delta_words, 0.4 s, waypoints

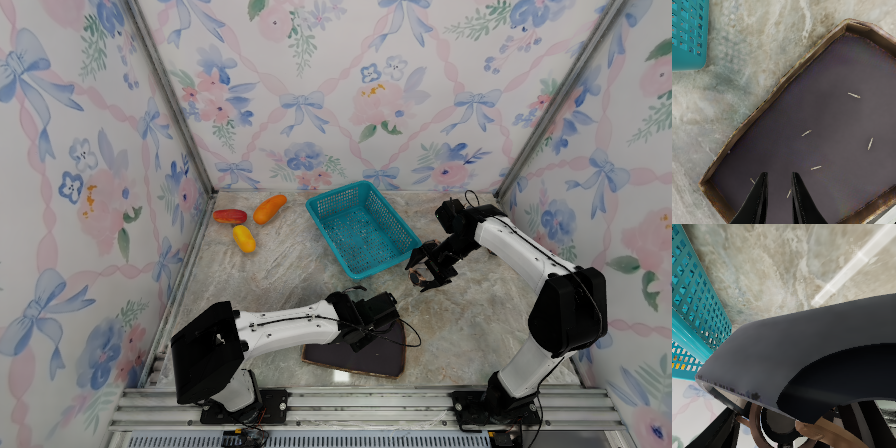R 237 719 407, -51 85 -14, 47 14 -87, 67. L 72 779 299, 15 91 38, 56 24 -79, 19. Camera 871, 2 77 63, 100 -2 0

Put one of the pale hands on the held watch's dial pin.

R left 34 up 33 near 6 tipnear 13 cw 1 tipleft 17 close 6 L right 37 down 16 near 38 tipnear 14 cw 7 tipleft 9 close 1
